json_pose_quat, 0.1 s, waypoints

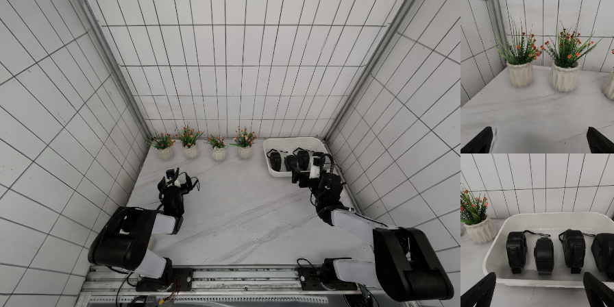R 401 -279 151, 96 11 -25, 10 -99 -6, 93. L 382 316 111, 95 26 -18, 26 -97 -3, 93. Camera -53 61 796, 65 0 -76, 0 -100 0
{"right": {"position": [0.401, -0.279, 0.151], "rotation": [0.055, -0.790, -0.021, -0.610], "gripper": 0.093}, "left": {"position": [0.382, 0.316, 0.111], "rotation": [0.097, -0.762, -0.090, -0.634], "gripper": 0.093}}

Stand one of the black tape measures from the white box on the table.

{"right": {"position": [0.442, -0.259, 0.141], "rotation": [0.032, -0.878, -0.023, -0.477]}}
